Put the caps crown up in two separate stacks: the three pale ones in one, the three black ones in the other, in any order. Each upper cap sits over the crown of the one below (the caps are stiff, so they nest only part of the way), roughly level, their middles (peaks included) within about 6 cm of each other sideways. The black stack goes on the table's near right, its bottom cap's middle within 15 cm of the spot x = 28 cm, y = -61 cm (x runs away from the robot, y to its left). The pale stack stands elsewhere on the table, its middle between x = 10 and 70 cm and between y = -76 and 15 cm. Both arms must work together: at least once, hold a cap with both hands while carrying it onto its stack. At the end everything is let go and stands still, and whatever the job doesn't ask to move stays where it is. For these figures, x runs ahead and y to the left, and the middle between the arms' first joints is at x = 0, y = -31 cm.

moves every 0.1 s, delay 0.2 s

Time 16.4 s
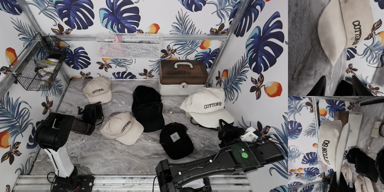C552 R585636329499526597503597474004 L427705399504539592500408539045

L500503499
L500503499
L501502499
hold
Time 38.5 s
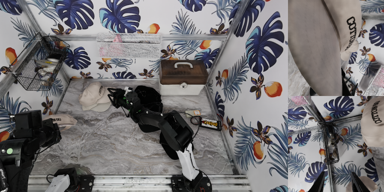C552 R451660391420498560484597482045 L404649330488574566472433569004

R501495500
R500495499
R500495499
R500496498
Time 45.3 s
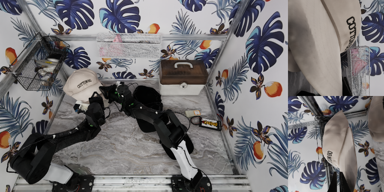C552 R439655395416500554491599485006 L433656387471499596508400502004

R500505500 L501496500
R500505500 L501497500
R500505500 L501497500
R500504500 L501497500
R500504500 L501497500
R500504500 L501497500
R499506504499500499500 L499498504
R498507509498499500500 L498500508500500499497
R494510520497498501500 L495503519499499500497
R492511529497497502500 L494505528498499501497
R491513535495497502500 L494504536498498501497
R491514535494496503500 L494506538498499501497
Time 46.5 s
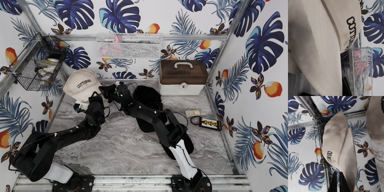C552 R437658399415501553491598484005 L431659391469501595508400504004

R491515536493496503500 L494506538497498501497
R492517536493495502500 L493508537497498502497
R493520531493496502500 L494511531497498502497
R495523525493496501500 L496514526497499502497
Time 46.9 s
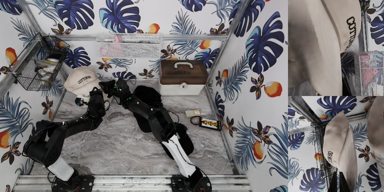C552 R434661412414500551489598481005 L428662404466504594509401507004

R498522515494497500500 L498513516497500502497
R499518507495498500500 L499509509
R501509502497499501500 L500501504
R500502501 L500496503
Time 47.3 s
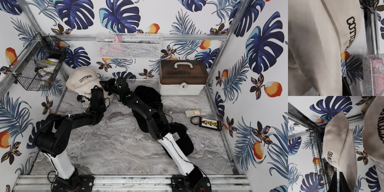C552 R433668418413502549489597476005 L427669410466507594511401512004

L500495502
L500495502
L500495502
L500495502
L500494502
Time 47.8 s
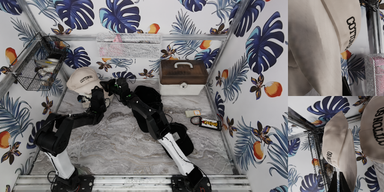C552 R433669418413503549489596475005 L427669410466508594511401512004

L500493502
L499493501
L499494501
R499501498 L499495500
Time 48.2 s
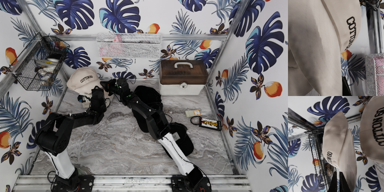C552 R433669419413501549488596475005 L427669410466507594511401512004

R499502498 L499496500
R499502498 L499496500
R499503498 L499497500
R499503498 L499497500
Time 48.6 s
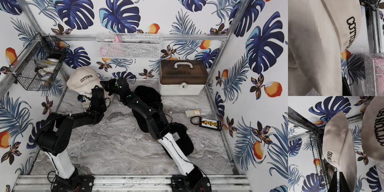C552 R433668419413501549487596476005 L427668410466507594512401512004

R499503498 L499497500
R504502495 L499498499
R509502493 L499498500
R523498486 L499498500
R533491480 L500496500
R534481471502499500509 L502493495503501498497
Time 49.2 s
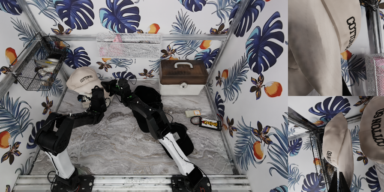C552 R436671418413502549487596475005 L427669410465507593513402513004

R531460467508500503509 L503500489
R526418471518503509517 L503516474492501503497
R520386474526505514513 L503523465488501504497
R513375474530506515519 L503526457487501505497
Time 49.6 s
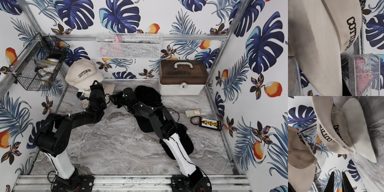C552 R446695404413526543504589454018 L430655410468493594505400494004

R511385472529507514513 L503524455487500505497
R512400474526508512517 L502526456487500506497
R515411477524510511511 L502529459487499506497
R516416487522510511510 L499535469485498507497
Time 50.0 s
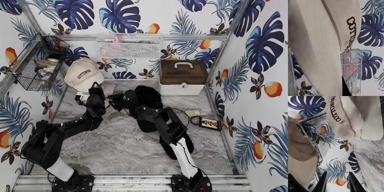C552 R447680391412519543503594465042 L433647396472488595500401488004

R515417494521510512505 L498540477484498509497
R513419503520509513500 L495546488482497510497
R512423508518509513500 L495550494481497511497
R511426509517508513500 L496551498480497512497
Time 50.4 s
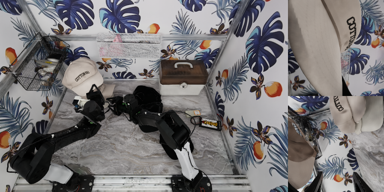C552 R448677384413518545504595469051 L435642387473484595496402483004

R511427509517508513500 L496551499480498512497
R510427508517507513500 L496551499480498512497
R510427508517507513500 L497551499480498512497
R509431506515506512500 L497548500481498511497
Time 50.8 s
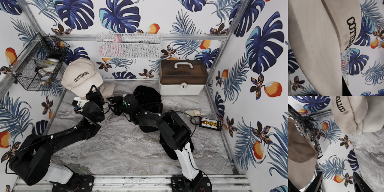C552 R448676385413518547503596471051 L434643387472485595497401484004

R507443505513504510500 L498538501484499510497
R505462503509502507500 L499528502488499508497
R502481503505501504500 L500521502490500506497
R500493503 L501516502492500505497
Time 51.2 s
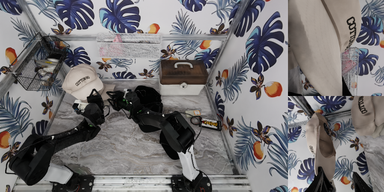C552 R450660386415504552494598483051 L434651386472493596502400493004

R499497502 L501513501494500504497
R499498501 L501509501496500503497
L500505501
R499503500 L500503501
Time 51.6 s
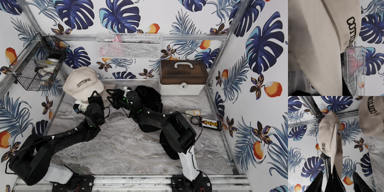C552 R450658386415501553492599485051 L434654387472497596506400499004

R499503500
R499503500
R499503500
R499504500
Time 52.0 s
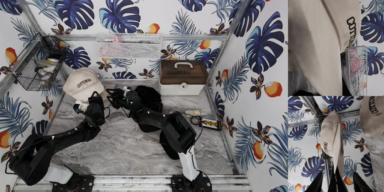C552 R450658386415501553492599485051 L434655387472498596507400500004

R499504499
R499504500
R500504500
R500504500
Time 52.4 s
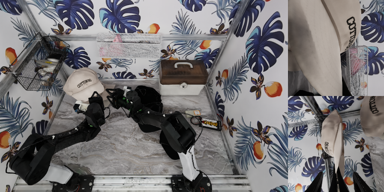C552 R450657387415501553492599485051 L434655387472498596507400500004

R499504500
R499504500
R496504503
R492504506
R483504511
R477508514
R474511515498500498500
R474513513497500498500
R479513510497501497500
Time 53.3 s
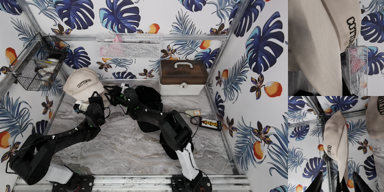C552 R445655391415498552490599487051 L434655387472498596507400500004

R484513508497501497500
R491512504497501498495
R495512502497501498495
R497512501497501498492
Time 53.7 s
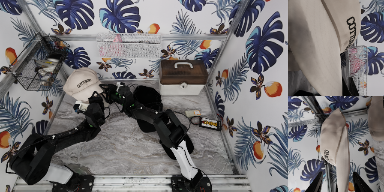C552 R439656394414499552490599487050 L434655387472498596507400500004

R497511500497501498492
R497510500498501498492
R497510500498501499495
R498508501
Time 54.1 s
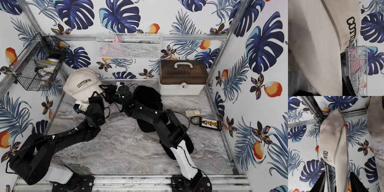C552 R439657394415500552491599486039 L434655387472498596507400500004

R499506501
R500502501
hold
R500499500500500500495
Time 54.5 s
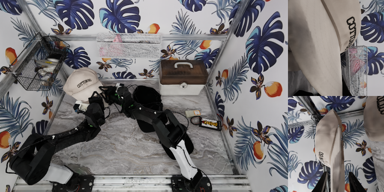C552 R439659394415502553492599485037 L434655387472498596507400500004

R500498500500500500495
R500499500500500500492
R500499499500500500492
R500499499500500500492
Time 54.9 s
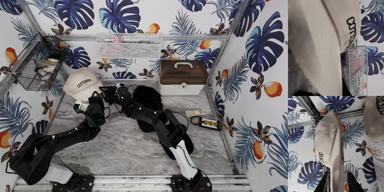C552 R439659395415502553492598484030 L434655387472498596507400500004

R500499499500500500492
R500499499500500500492
R500499499500500500492
R500499499500500500492
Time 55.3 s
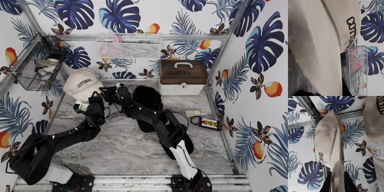C552 R438659395415502553492598484019 L434655387472498596507400500004

R500500499500499500493
R500500499500499500495 L500498499
R500500499501499499495 L500498499
R500501499501499499495 L500498499
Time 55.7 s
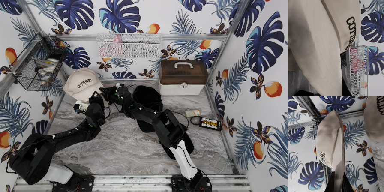C552 R439659395415501553491598484012 L434655387472498596507400500004

R500501499501499499495 L499498500
R500501499501500499506
hold
hold
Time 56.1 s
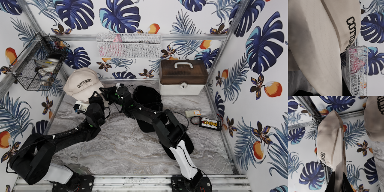C552 R439659395415501553491598484011 L434655387472498596506400500004

hold
hold
hold
hold
R500502500
hold
hold
hold
R500502500
R500502500
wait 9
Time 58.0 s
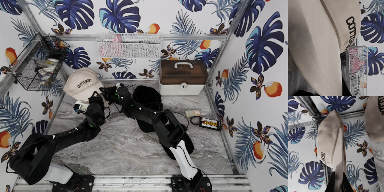C552 R439658395415501553491598485011 L434655387472498596507400500004

R500502500
R501502500
R500502500
R499504503 L500501503
R498506507499501500500 L498503507500501501497
R495509517499502501500 L496507517500502502497
R493513526499503502500 L493511526500504503497
R490521533497503503500 L491517534498504504497
R490525535496504504500 L493520538497505504497
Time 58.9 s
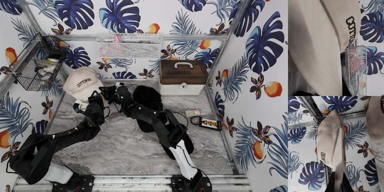C552 R437658397416499554490599487011 L432655389473496596507400498004

R490524536496504505500 L493520540498505505497
R491522536497504505500 L494519540498506505497
R491522536497504505500 L493518539499506505497
R492522536497504505500 L493518538499506505497
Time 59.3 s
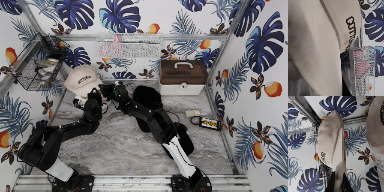C552 R434664408419497558487598487011 L429660400477497597511401500004

R493523531497504505500 L495520533499505504497
R495527526497503504500 L497523528499505503497
R498526517497502503500 L500522519499504502497
R500523512497501502500 L501519513499503501497
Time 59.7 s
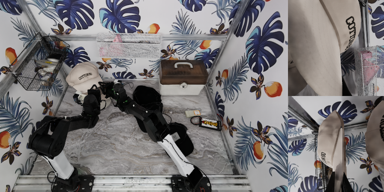C552 R431668416421494561483598487011 L426664409481497598514401500004

R501515507498500502500 L503513508
R501510505 L503507506
R501508504 L503506506
R501508504 L503506506
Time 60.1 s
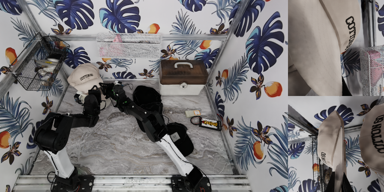C552 R430672419422495562482597486011 L425669411482498598515401501004

R501509504 L503506506
R501509504 L503506506
R500508503 L503505505
R500504501 L502502503
L502498502
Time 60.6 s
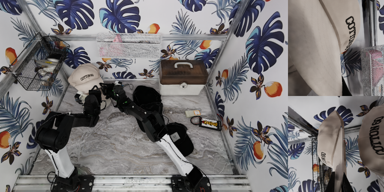C552 R431674420422495563481597485011 L426671412483499598516401502004

R499498499 L502496501
R499498499 L502496501
R499499499 L501497500
R499500498
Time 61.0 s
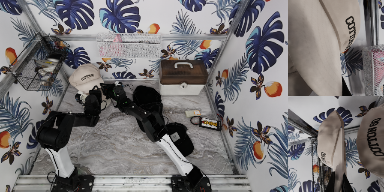C552 R431674420423494563480597485011 L426671413483499599517401502004

R499501498
R498501498
R499501498
hold
R500504499499500499500 L501502500501501497497
R501507499499501497500 L501506499500502496497
R502517499498502495500 L501515499500502495497
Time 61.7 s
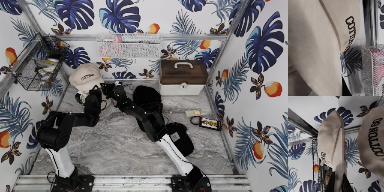C552 R431674420422493563480597486011 L426670413483498599517401501005

R503525499498503494500 L501524498499503493497
R502533498498503494500 L500531498500502494497
R501533498499503495500 L499532497501501495497
R500530499500503497500 L499529497502500496497
